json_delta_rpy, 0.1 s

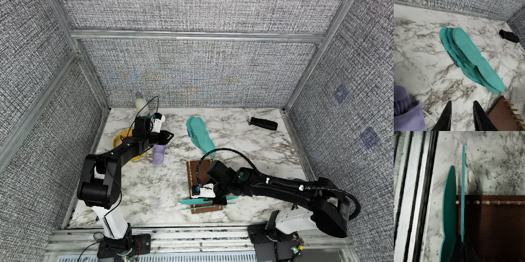R 137 -33 82, -2 50 -87, 100 3 0, 2. L 454 119 121, 52 -64 -56, -45 -77 46, 25. Camera -123 50 896, 61 -7 -79, -8 -100 3

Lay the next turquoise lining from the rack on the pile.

{"right": {"position": {"x": 3.3, "y": 0.9, "z": 16.0}, "rotation": {"roll": 0.3, "pitch": -0.2, "yaw": 0.1}, "grip": 0.00}, "left": {"position": {"x": -10.8, "y": 12.1, "z": 2.5}, "rotation": {"roll": 4.9, "pitch": -4.1, "yaw": -5.8}, "grip": 0.28}}
